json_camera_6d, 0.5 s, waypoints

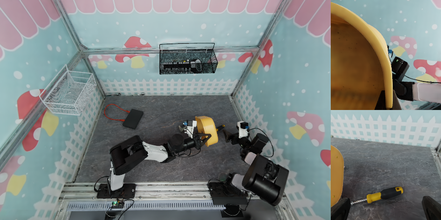R 415 122 860, -27 -55 79, 96 -20 19, 93. L 225 137 718, 94 -32 9, 9 0 -100, 5. Camera 880, 0 -62 -78
{"right": {"position": [0.415, 0.122, 0.860], "rotation": [-0.057, -0.807, -0.588, 0.961, -0.203, 0.185], "gripper": 0.093}, "left": {"position": [0.225, 0.137, 0.718], "rotation": [-0.315, -0.949, -0.028, 0.094, -0.002, -0.996], "gripper": 0.005}}

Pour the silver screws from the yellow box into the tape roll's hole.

{"right": {"position": [0.415, 0.122, 0.860], "rotation": [-0.057, -0.806, -0.589, 0.961, -0.204, 0.185], "gripper": 0.093}, "left": {"position": [0.202, 0.139, 0.716], "rotation": [-0.377, -0.926, 0.002, -0.025, 0.008, -1.000], "gripper": 0.000}}
